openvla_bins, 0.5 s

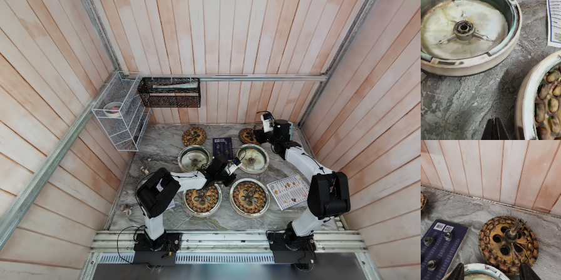R 265 -51 930, -29 -35 89, 95 -22 22, 49. L 129 189 923, 69 12 72, 51 62 -59, 0. Camera 907, -2 -64 -77

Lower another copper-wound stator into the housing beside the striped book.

134 96 158 140 129 144 140 135 110 147 129 133 132 0
